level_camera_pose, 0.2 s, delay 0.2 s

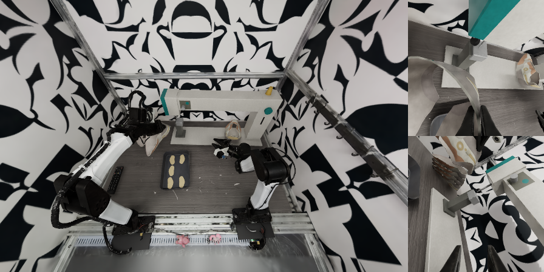R 70 633 456, -86 -5 51, 28 -88 38, 28. L -235 544 499, 35 64 68, 89 -45 -3, 6. Camera 802, 0 78 62, 100 -1 0
R517658364414495551528412538028 L441636375535564568589455497006

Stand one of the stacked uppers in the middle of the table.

R513660360409494542516403520029 L459636367551563559583446487000
